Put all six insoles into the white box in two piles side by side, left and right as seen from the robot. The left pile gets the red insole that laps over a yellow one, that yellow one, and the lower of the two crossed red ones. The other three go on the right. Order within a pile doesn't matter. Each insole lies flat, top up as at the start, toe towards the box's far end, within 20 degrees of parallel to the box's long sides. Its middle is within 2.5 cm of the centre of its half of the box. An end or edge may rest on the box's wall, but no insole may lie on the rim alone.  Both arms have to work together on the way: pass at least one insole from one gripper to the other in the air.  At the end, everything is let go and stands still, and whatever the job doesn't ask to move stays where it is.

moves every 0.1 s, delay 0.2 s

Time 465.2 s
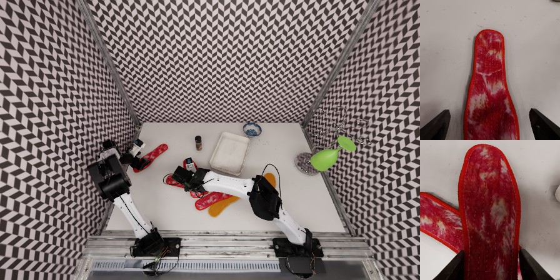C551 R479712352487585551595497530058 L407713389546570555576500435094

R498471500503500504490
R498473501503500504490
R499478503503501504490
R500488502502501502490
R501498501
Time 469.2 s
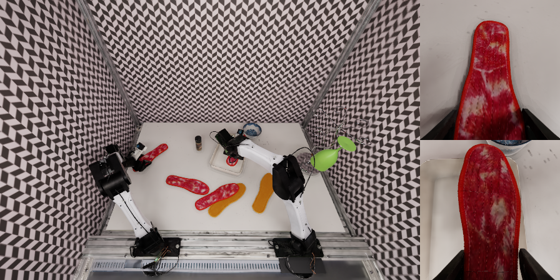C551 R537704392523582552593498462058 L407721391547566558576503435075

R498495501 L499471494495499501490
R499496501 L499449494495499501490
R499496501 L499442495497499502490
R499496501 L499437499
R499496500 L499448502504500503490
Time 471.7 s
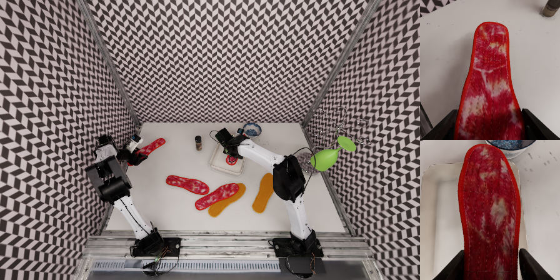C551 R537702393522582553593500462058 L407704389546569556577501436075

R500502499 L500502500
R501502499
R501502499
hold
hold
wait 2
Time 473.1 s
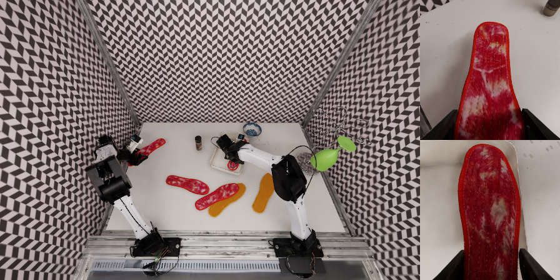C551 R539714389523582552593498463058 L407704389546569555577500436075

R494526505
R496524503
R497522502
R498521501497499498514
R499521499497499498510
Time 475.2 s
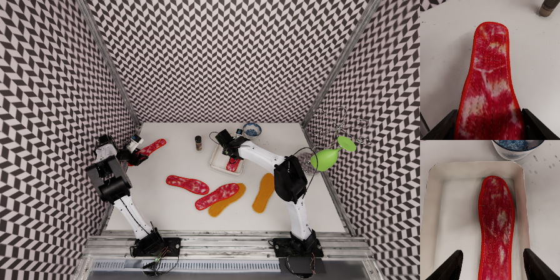C551 R537698389517580557596498474068 L411703387549570551574497433075

R482474472510447503508 L577466465504529500490
R477473475511444506500 L581482460502530499490
R476468476512443509506 L582495459500530499490
R476464476513443511500 L582498461500530499490
R476464473513442513506 L582495465502530499490
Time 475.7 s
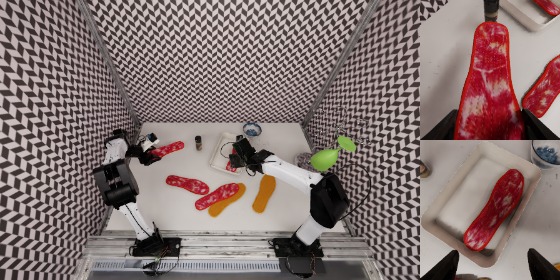C551 R537692373482578559594497533079 L439692377564570533546500411075

R475466468512441513500 L582493467503529499490
R476468463510440514506 L582493468502528499490
R477468458509439515500 L582494470502528498490
R467474459507444515500 L576496473501526498490
R458478461505450514500 L571498476501523498490
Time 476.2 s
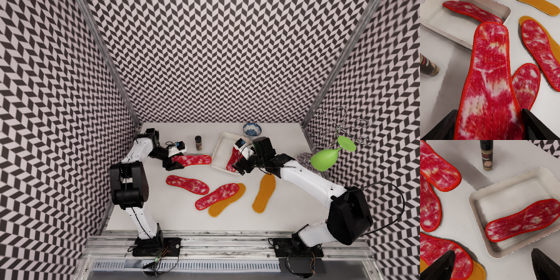C551 R533686365440570540556501583087 L473692367572569505507500400075

R456482474504464512500 L551500484501517499490
R461488482501477509500 L536502490500512499490
R475489487500487507500 L517502496500505499490
R486486493500493507500 L506500499
R492484496501495507500
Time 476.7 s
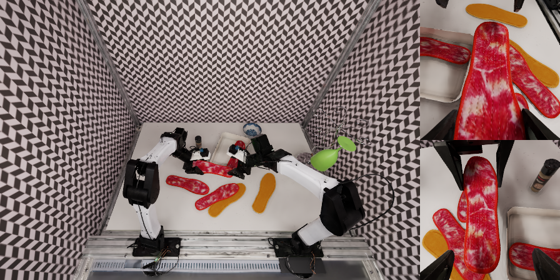C551 R521685357425564515521502598087 L494693360572569488483501401075

R493484498501496507500
R494484498501496506500 L501499499
R494484497501496506500 L501499498
R495486498501497505500
R497490499500498504500 L501499498
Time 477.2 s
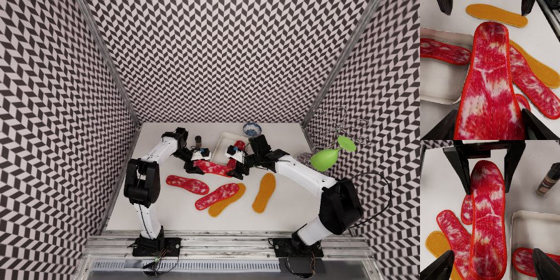C551 R520683357423562513518502598087 L494693360572569488483501401075

R498493499 L501500498
R499495500 L500500498
R500497500 L500500498
R501498501 L500500498
hold
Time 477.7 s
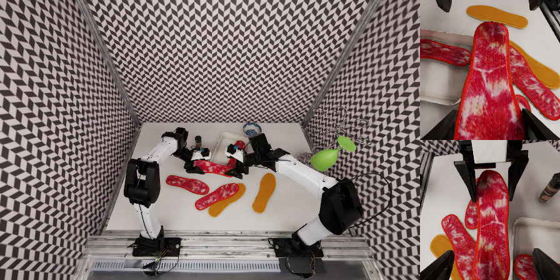C551 R519681356420559511516503599087 L495692360572568488483501401075

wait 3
R495503501
R488506501
R476517504500502500500
R465530506
R470540507499503498500
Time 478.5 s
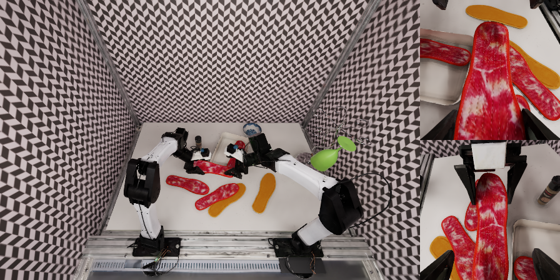C551 R516680356419558512515501599087 L495693360572568488483501401075

R481543508499504497500
R493536507499505498500
R496531505500504498500
R498525503499503498500
R499521501499502497500
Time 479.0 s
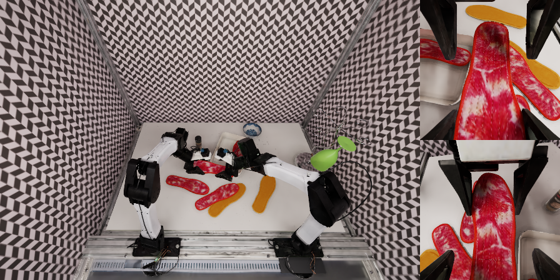C551 R508690358419558513516501599087 L495693360572568488483501401075

R500519500498502497500
R501519499498502497500
R501520498497502497500
R502520497497501496493
R502518497497501496493
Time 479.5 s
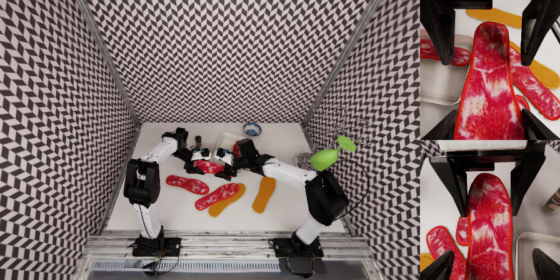C551 R507690359419557515517499598087 L495692360572568488483501401075

R501511498498501498460
R501505499499500499460
R500502500500500500474
R500501500500500500484
R500501500500500500484 L500500500500500500520
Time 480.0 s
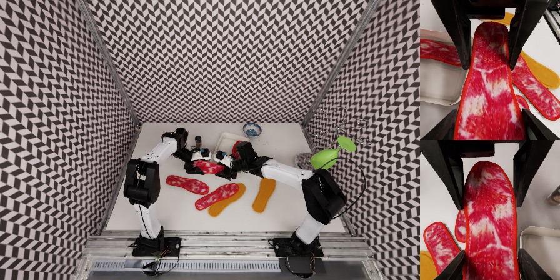C551 R508695358421559514518501598056 L495693360572568488483501401075

R500501500500500500484 L500500500500500500520
L500500500500500500518
hold
R500498500
R500498500
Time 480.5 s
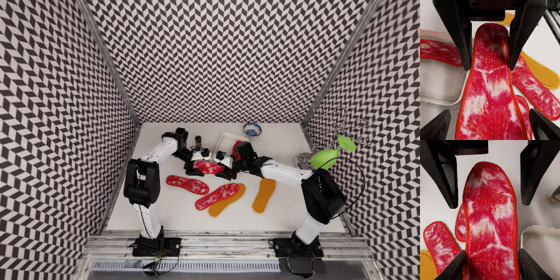C551 R508696358421560514518502598056 L495692360572568488483501401093

R500498500 L495495501
R500497500 L490489502
R500497500 L476474504
R500497500 L464460508
R503498502500505500490 L444469502501501503500
R506498504500509500490 L432486490499503505500
R515499509500522500490 L431524476498507515500
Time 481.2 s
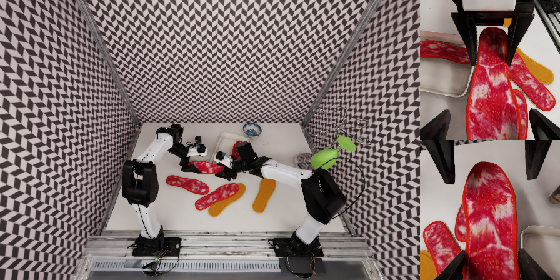C551 R508696358421560514519502598056 L486682363573568492484505401093

R522494514502533501490 L435550471500510524500
R528490522504545502490 L450567473502512526500
R531486531505552503490 L459572481504512524500
R532487540505557503490 L471558496507508517500
R534488544505559503490 L480545505507505512500
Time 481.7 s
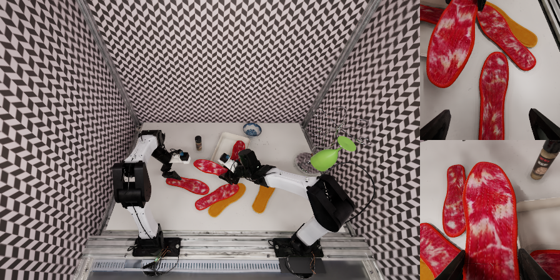C551 R516700359434564539553502585056 L466697352558580484477497403093

R535489547505561503490 L486526510507502508500
R536492548505562502490 L489516509505501505500
R534494553504563501490 L491510506502501504500
R534496552504563500490 L492508503501501503500
R535503548503560499490 L492507501499501503500
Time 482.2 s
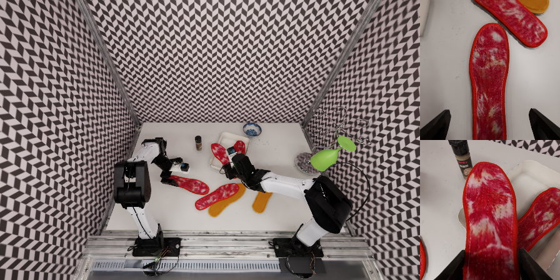C551 R525700377479562576596500526056 L463707353551585488474502404093

R536511541502557498490 L492507501499501503500
R534515528501545497490 L493506500499500503500
R532514517501535496490 L495506500
R528507505501523495490 L497505500
R522499502501515495490 L499504500
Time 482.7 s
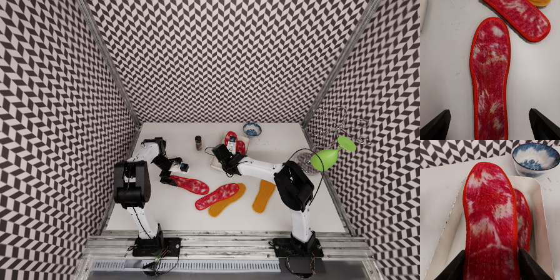C551 R529704391518561577597502475056 L461708354549586488473502404093

R518496501501509495490 L499502499
R514496502501507495490
R512496503501505495490
R511496504501504495490
R510497503501503496490
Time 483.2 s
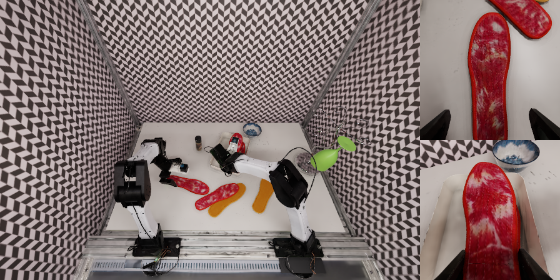C551 R532704391526561575594501466056 L461709354548587487473501404093

R507500501500502497490
R503501500
hold
hold
hold
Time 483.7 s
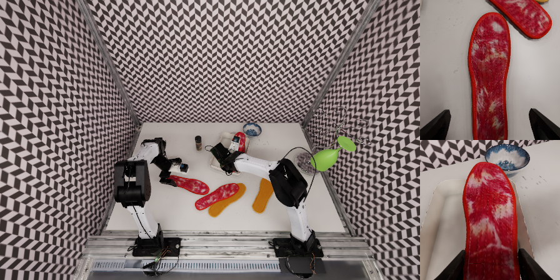C551 R535704391531559574593498463056 L461709354548587487473501404093

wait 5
R501504499499500501490 L503502500
R503509497498501502490 L505504500
R505520495496501502490 L509513500
R507532493495501502490 L513520501
R507537493495500502490 L512526502
R505536494495500502490 L511528504
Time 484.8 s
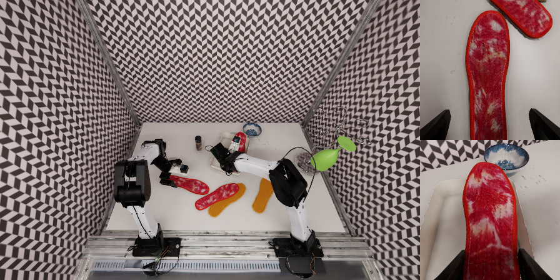C551 R536705391531560574592499462056 L461712352548587487473500404093

R501528497497499502490 L507525506
R499521499499499503490 L506520506
R499516498 L506515506
R500513498 L506514504
R500510498498499501514 L505513502
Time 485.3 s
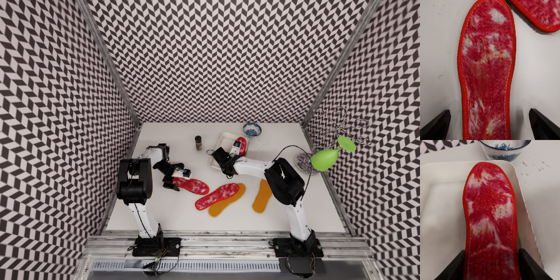C551 R537714390532562572592498461056 L463720353548587488473501404093

R501510497498499501510 L505513501
R501510497497499501508 L505512502499500499496
R501510496 L505512501
R502504496 L505511501499500499494
R501496497 L504511501
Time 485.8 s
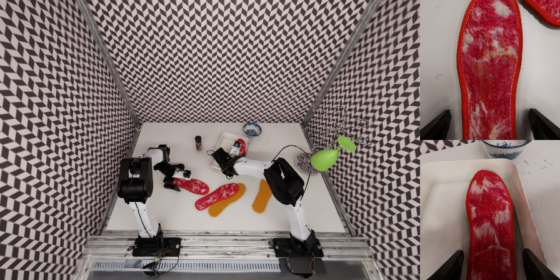C551 R537715390531562572592499462066 L463722353549587488473502404090

R501480498 L504511501499500500493
R501466498 L503511501499500501495
R506447488499501501500 L503511501499501501460
R512431477499502503500 L502511501499501501460
R525439455497504505507 L500510500499501502475
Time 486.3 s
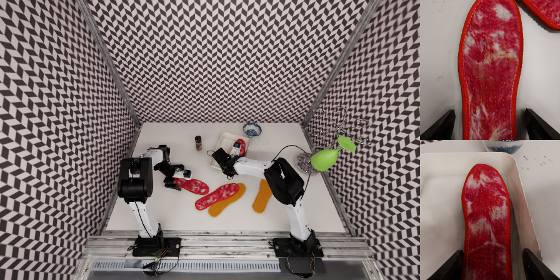C551 R538714389532565569592495462066 L464722353551585488475502403065

R535458440494505506507 L499511500499502503481
R541484425490505504509 L499502500499502503481
R541499419487504503505 L498493500499502503481
R540500420488505505508 L498472500499502504490
R540496421490506506506 L498450500499501503490
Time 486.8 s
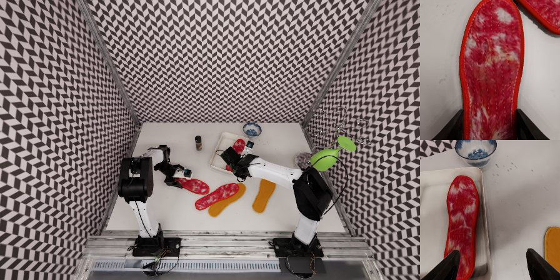C551 R550699369532570564590499457077 L465722353552585488475502403059

R541494423490506507508 L499444499
R542496423490506506505 L500445496
R538512433490506505506 L500461491
R534526443491505503500 L500475490
R524531464493504501500 L501483491
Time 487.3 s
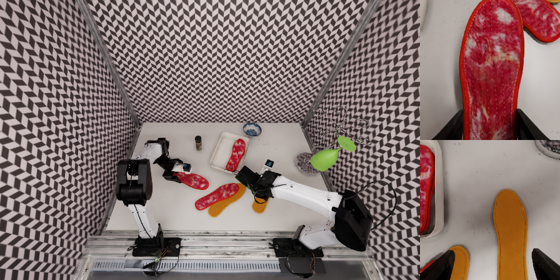C551 R565699340528579555588502452088 L464709356550586489474502403059

R513526481495503501500 L500485494
R502511494 L500485497
R498503499 L500486499
L501489500
R501500498 L501495499
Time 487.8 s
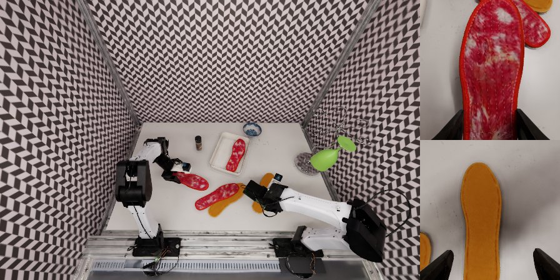C551 R570709332529583548586500449089 L464706353549586486474500403059

R502500497
R503500497
R503499497
R503499497
R503499497
R503499498
R502498498
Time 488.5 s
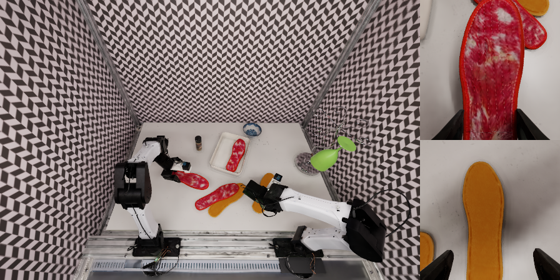C551 R570709332529583548586500449089 L464705353549586487474500404059

R501498499
hold
hold
hold
hold
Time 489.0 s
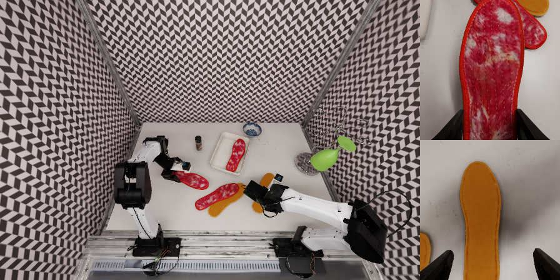C551 R571709331529583548586499449089 L464705353549586487474500404059

R498502504 L505496504500497500490
R497504507 L509491507500494500490
R495512514501498500500 L523480517500484500490
R492519520 L535469528502475499490
R492528518501497500500 L547468539503465499490
R492531515501497501500 L553473545503458498490
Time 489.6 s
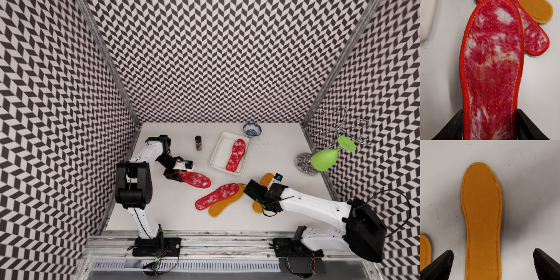C551 R571711333530583548586499448089 L470703355548587490483498401059

R492526511501497501500 L556484550502453497490
R492520510502498502500 L556492555502449497490
R492515508502498502500 L558494562504445497490
R494514506502498502500 L560496567505442497490
R496513505 L562499572506440497490
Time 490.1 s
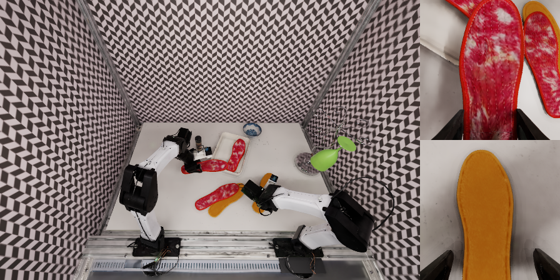C551 R570720336529583548586499449089 L496698368545588515536498407059

R496512504 L562500573506438497490
R496511504 L555504570507440497490
R497511504 L549508565508443497490
R497509503500499500496 L530510551507454497490
R498508502 L516510538506464498490
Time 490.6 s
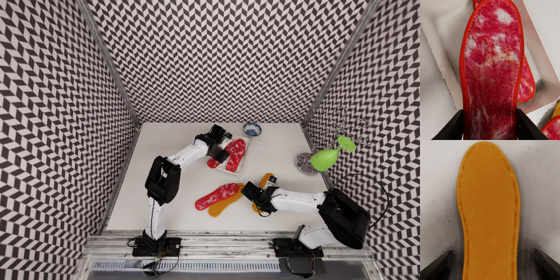C551 R569723337528583549587500450089 L522701387528588539580500440059

R500507501499499499492 L500506524504476500490
R500507500499499499494 L495500518504485500490
R500507500498499499460 L496497514504491500490
R500507499498499499460 L498498512504495500490
R500507498498499499475 L499497512504496500490
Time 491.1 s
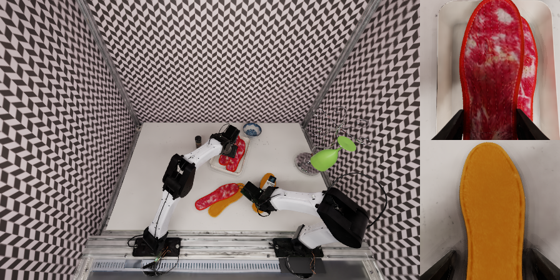C551 R569723338528582550586501450064 L526705394517587546594501465059

R500507497497499500478 L500498512504497500490
R501498496497499500478 L500498510504498500490
R501489495497499500478 L500500508503499500490
R501467495496499500490 L500501505
R501446496497499500490 L500501504
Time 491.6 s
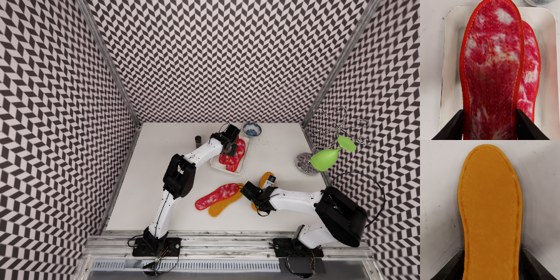C551 R569723338528581551587501450062 L526704396515586549594502467059

R500440500 L500500503
R502447501
R508469496499500497490
R508482496499500496490
R505486499
